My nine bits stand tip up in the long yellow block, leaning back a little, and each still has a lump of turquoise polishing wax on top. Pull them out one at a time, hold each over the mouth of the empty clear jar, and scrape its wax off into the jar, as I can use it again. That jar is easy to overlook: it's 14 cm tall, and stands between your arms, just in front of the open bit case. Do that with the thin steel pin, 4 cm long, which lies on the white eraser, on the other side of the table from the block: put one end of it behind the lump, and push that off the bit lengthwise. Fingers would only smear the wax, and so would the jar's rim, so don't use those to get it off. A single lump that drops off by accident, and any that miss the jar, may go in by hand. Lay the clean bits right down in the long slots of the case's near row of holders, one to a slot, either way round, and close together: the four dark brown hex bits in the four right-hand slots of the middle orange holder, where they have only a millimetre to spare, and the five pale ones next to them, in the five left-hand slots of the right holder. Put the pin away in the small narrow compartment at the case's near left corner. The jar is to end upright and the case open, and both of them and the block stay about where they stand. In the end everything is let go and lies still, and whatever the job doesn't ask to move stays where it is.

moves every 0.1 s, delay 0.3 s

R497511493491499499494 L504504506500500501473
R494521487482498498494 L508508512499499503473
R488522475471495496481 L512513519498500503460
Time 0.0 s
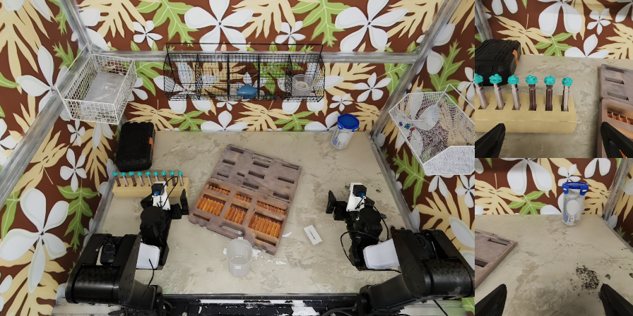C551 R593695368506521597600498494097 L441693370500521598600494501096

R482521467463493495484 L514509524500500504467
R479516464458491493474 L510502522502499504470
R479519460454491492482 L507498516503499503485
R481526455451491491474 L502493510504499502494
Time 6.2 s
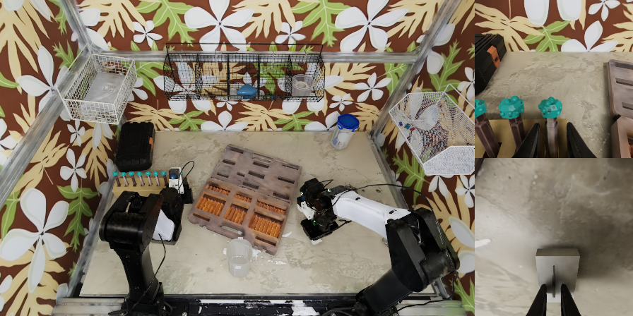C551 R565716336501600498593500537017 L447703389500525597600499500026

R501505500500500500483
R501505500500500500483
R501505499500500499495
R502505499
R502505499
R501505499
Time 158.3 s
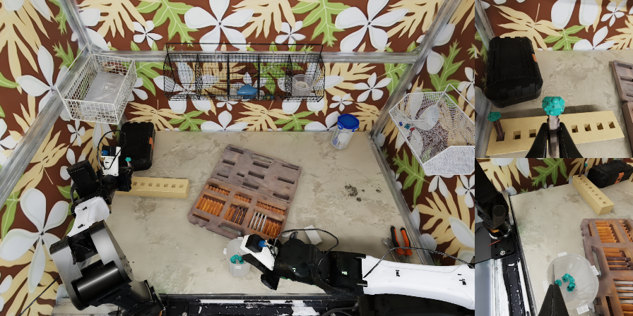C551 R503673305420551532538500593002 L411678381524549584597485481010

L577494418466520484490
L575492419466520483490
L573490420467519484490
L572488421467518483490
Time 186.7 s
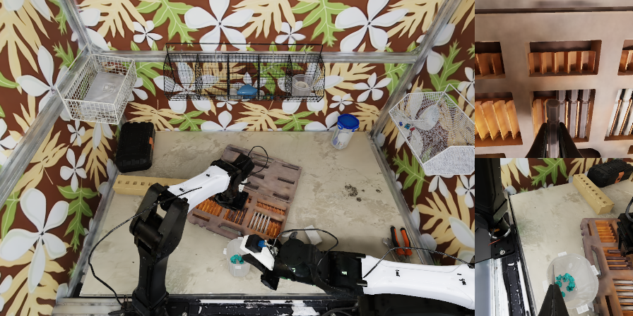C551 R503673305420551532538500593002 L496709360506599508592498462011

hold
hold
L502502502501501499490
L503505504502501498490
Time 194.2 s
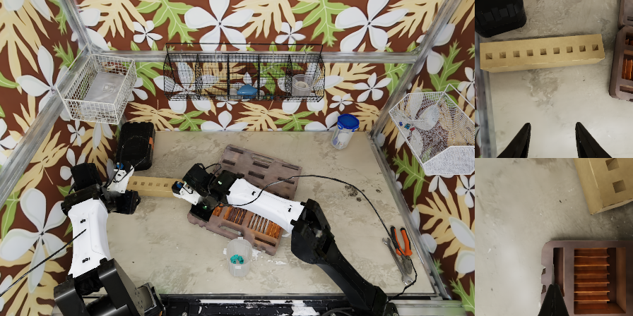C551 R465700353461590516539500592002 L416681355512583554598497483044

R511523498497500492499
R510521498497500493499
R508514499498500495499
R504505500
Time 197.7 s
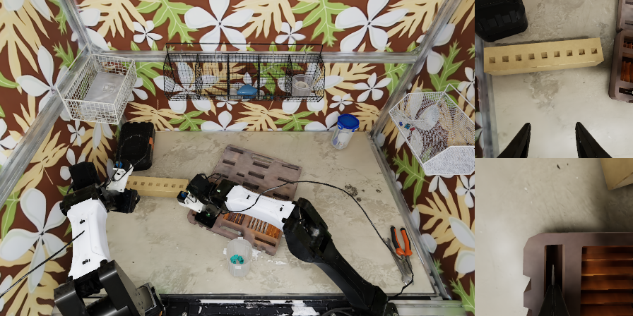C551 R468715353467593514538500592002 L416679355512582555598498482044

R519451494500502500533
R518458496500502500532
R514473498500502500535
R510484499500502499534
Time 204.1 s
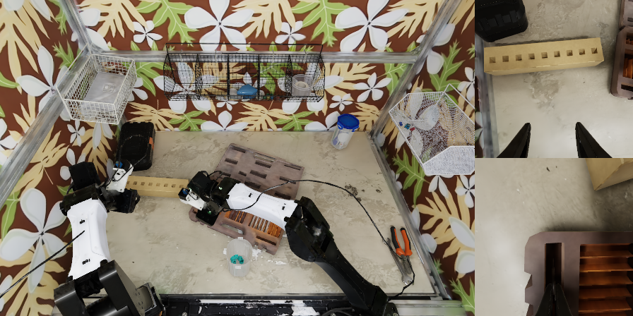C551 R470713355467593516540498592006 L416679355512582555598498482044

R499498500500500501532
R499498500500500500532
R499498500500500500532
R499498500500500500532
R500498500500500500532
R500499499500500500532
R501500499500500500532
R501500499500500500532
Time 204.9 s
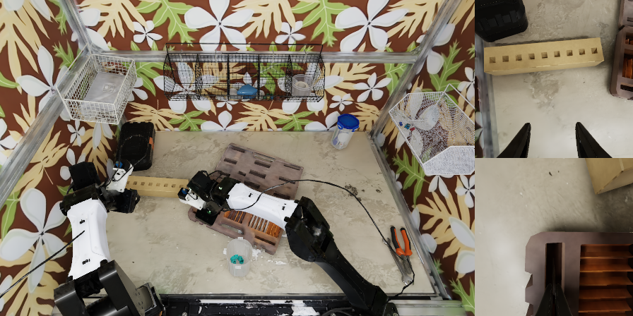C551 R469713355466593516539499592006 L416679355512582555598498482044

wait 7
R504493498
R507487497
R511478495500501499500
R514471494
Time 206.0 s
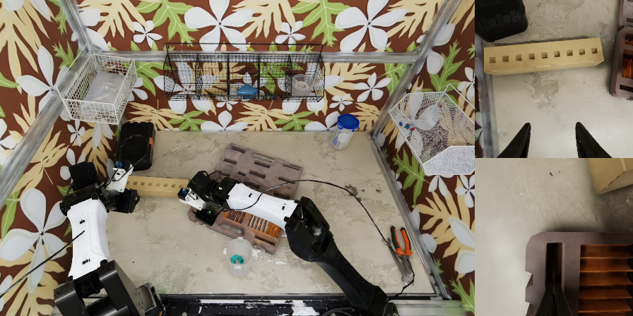C551 R469713355465592516539499592006 L416679355512582555598498482044

R520461492499501497510
R526454489498501496510
R527455489498501496527
R527458490498502496526
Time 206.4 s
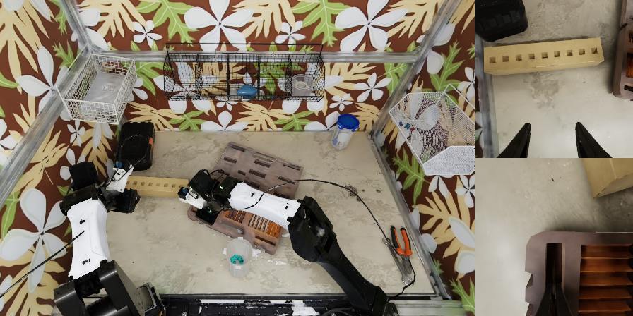C551 R469709355463592517539499592006 L416679355512582555598498482044

R523469493498502496532
R521478496499502495532
R518486499499502495532
R515488501500503496532
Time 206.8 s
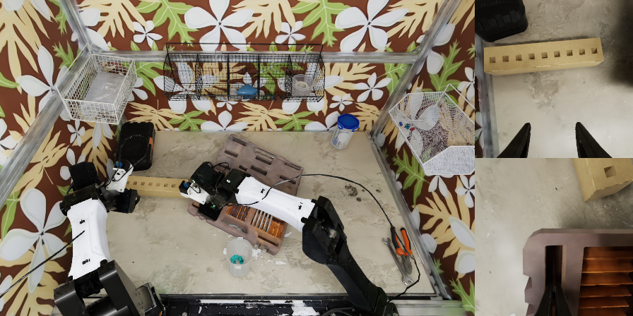C551 R472697352462591516538500593006 L416679355512582555598498482044

R515488502500503496531
R515488502500503496531
R515488502500503496531
R515489502500503496531
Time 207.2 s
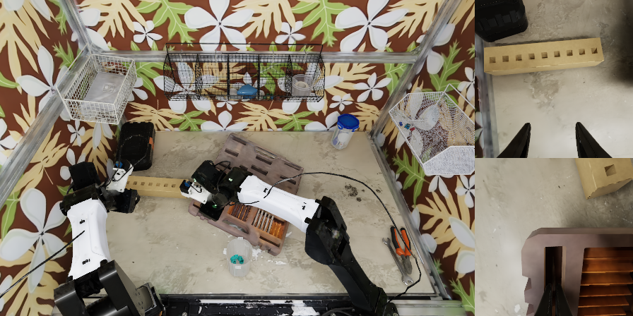C551 R473695351462591515537500593007 L416679355512582555598498482044

R514490503501503496531
R512493503501503496531
R510497504501502497531
R507501503501502497531
R504504503501501498531
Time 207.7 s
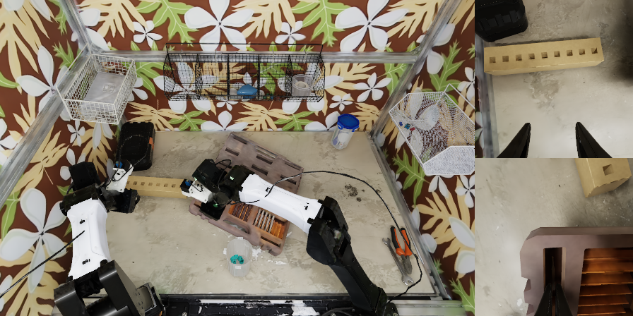C551 R475692350463592514537501593007 L416679355512582555598498482044

R504505503501501498531
R503505503501501498531
R503505503501501498531
R503505503501501498531
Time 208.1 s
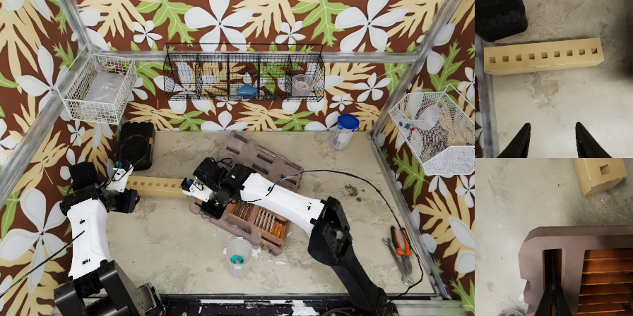C551 R476691350463592515538500592007 L416679355512582555598498482044

R503505503501501498531
R503505503500501498531
R503505503500501498531
R503505502500501498531
R503505502500501498531
R503505502500501498531
R502505501500500498531
R502504501500500499531
R501504501500500499531
R501504500499500499531
R498510502500500499531
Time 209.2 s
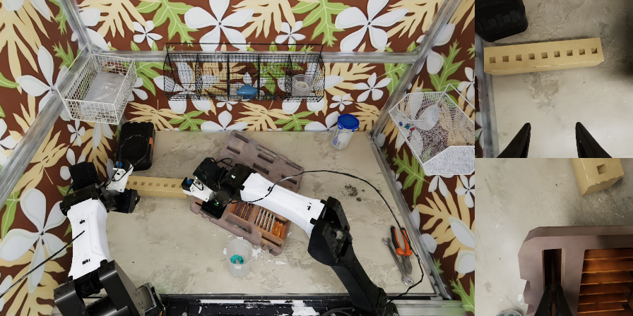C551 R476691350464592516539499592007 L416679355512582555598498482044

R494515503500500500531
R491523505500500500531
R487531506500500500531
R484539507500499500531
R482546507499499500531
R481549505498498500531
R482550503497498499531
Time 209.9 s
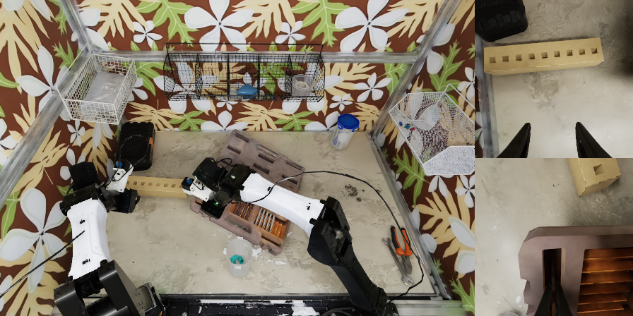C551 R475692351464592517540498592007 L416679355512582555598498482044

R484545501497498499531
R486540500497498499531
R488531498498498500531
R488524498498499501531
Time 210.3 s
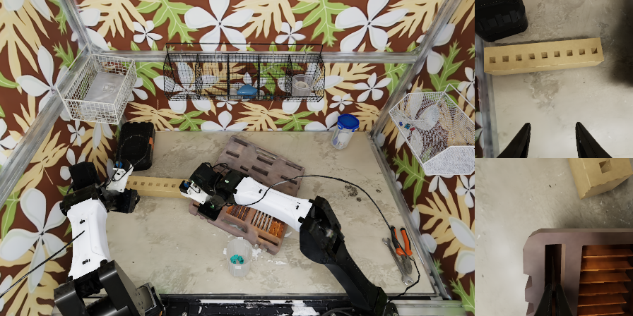C551 R472701354465592518540497592007 L416679355512582555598498482044

R489520498498499501531
R488521497498499501531
R488520497498499501531
R489518496498498502531
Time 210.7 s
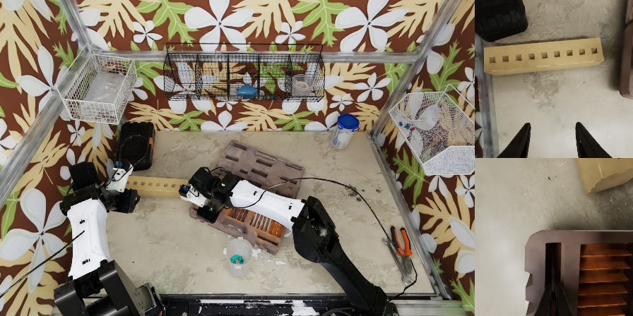C551 R471707355466592518540497592007 L416679355512582555598498482044

R490515496498498502531
R490514496498498502531
R490514496498498502531
R490514496498498502531
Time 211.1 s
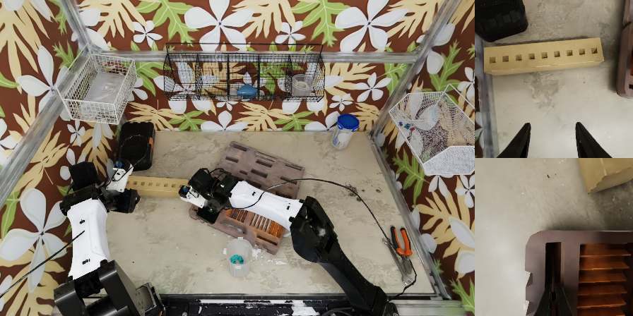C551 R471708355467593518540497592007 L416679355512582555598498482044

R490513496498498502492
R491510495498499502492
R492504495498499502495
R498506493496499500500
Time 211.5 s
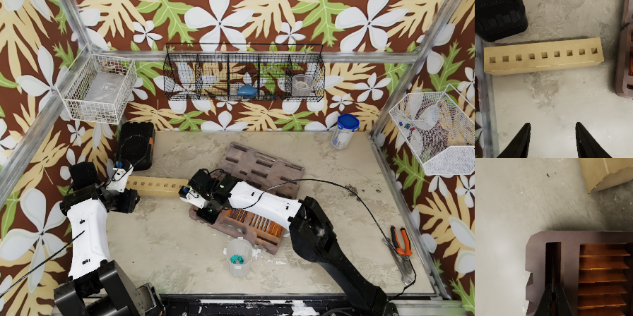C551 R471710355467593518540497592007 L416679355512582555598498482044

R502508492495499498500
R500500500500500500500
hold
hold
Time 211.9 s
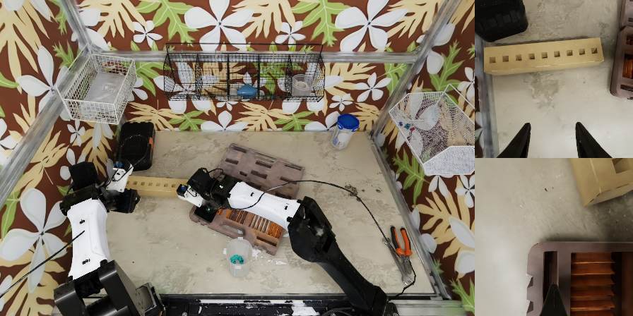C551 R468709357463591520540496592000 L416679355512582555598498482044

hold
hold
R504495498
R508489496
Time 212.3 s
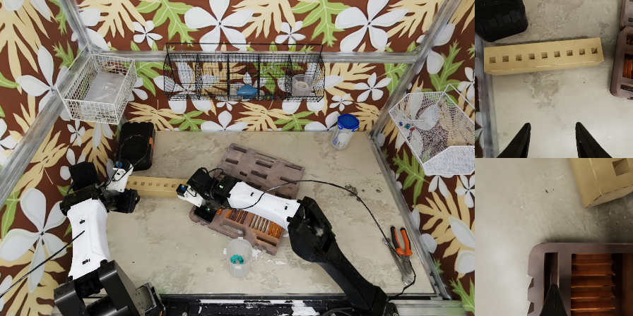C551 R467709357462590520540496592000 L416679355512582555598498482044

R514477492499500499500
R521464489
R523451488500500499514
R523443488501500501506
R520449489501500501526
R519460490500500500521
R516475491499500498524
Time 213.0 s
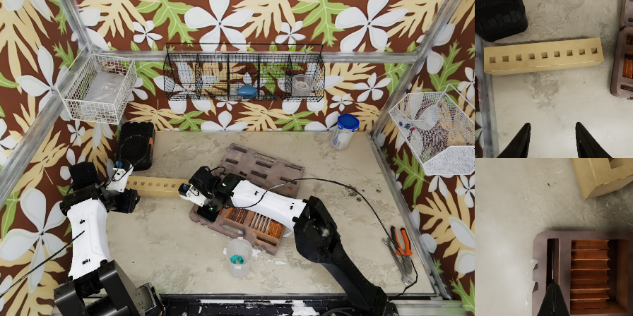C551 R471703355464591519540496592006 L416679355512582555598498482044

R514483493499500498510
R511485494499500499505
R508483496
R507482497
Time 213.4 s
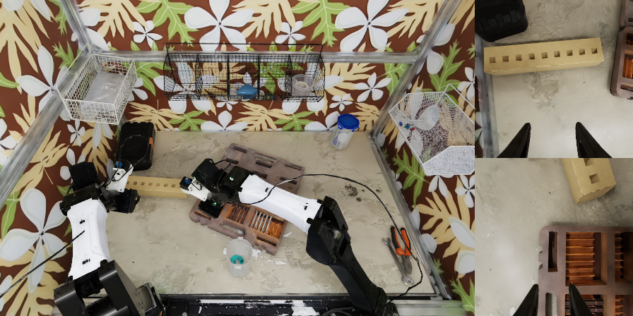C551 R474693353463591520540496592036 L416679355512582555598498482044

R506482497
R505482497
R505481498
R504483498
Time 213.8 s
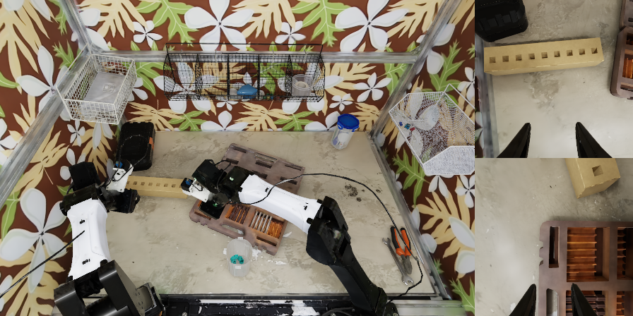C551 R475694352464591519540496592038 L416679355512582555598498482044

R503488499
R501495500
R501502500
R500504500
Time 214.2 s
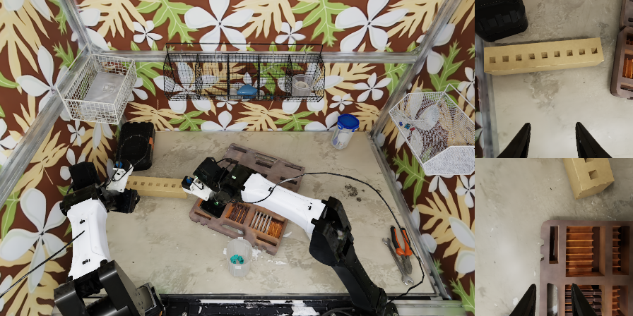C551 R476689352463591520540496592038 L416679355512582555598498482044

R500504501
R499504500
R499504501
R499504500
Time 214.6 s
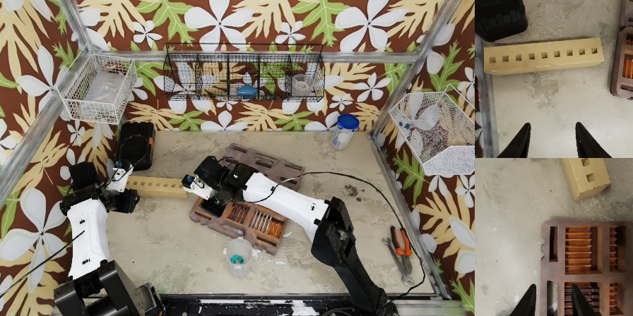C551 R476688352462590520540496592038 L416679355512582555598498482044

R499503500
R499503500
R499503500
R499503500
R499503500
R499503500
R500503501
R499503500
R499503500
R500503500
R500504500
R500504500
R500504500
R500503500
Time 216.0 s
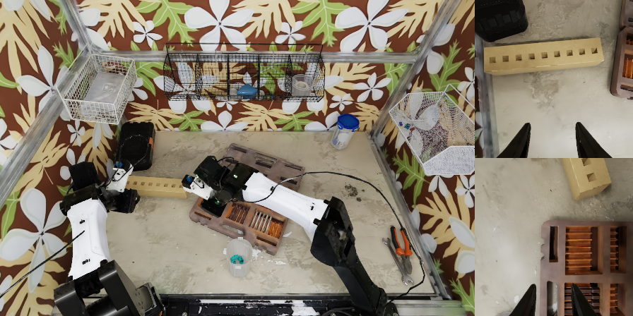C551 R476688352463591520540496592038 L416679355512582555598498482044

done
